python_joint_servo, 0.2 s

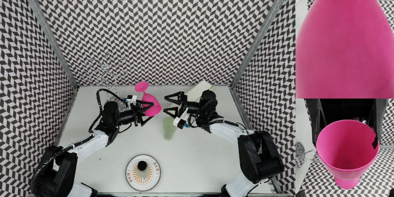R joints 15 96 56 41 -65 -90, 363 -46 275, 17 98 -1, 1 0 100, 94. L joints -24 85 46 39 48 -90, 332 26 275, 32 -95 -1, 3 -1 100, 80. Camera -103 34 888, 64 1 -77, 0 -100 -1
right.servo_j([0.266, 1.668, 0.971, 0.715, -1.140, -1.570])
right.gripper.move(0.094)
left.servo_j([-0.412, 1.490, 0.802, 0.677, 0.831, -1.571])
left.gripper.move(0.080)

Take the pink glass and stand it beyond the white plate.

right.servo_j([0.281, 1.682, 0.990, 0.704, -1.126, -1.568])
left.gripper.move(0.075)
